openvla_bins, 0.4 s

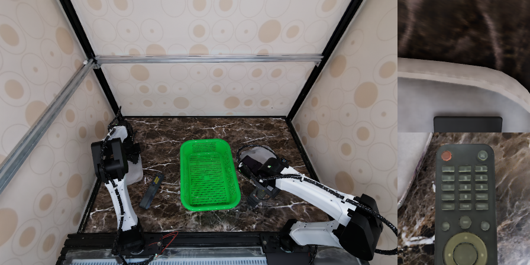R 299 212 778, 42 24 88, 65 59 -47, 73. L -360 147 1005, 0 66 75, 93 -27 24, 27. Camera 881, 1 -65 -76

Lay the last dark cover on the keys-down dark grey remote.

128 128 128 128 128 128 200 134 117 106 129 133 133 59
